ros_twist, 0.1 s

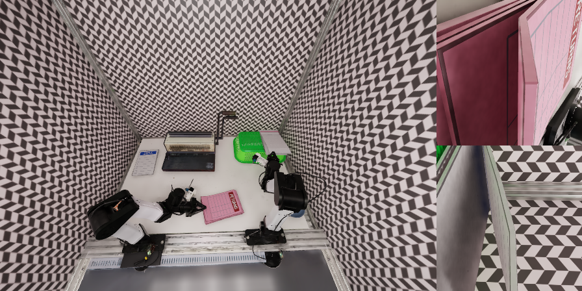R 414 -428 158, 92 -39 -6, 6 -1 100, 2. L 146 8 43, 6 -88 -48, 12 -47 88, 2. Camera -126 -61 883, 65 -3 -76, -5 -100 0

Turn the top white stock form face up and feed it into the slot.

right_twist: {linear: {x: 0.000, y: 0.000, z: 0.000}, angular: {x: 0.00, y: 0.00, z: 0.00}}
right_gripper: {position: 0.000}
left_twist: {linear: {x: 0.000, y: 0.000, z: 0.000}, angular: {x: 0.00, y: 0.00, z: 0.00}}
left_gripper: {position: 0.000}
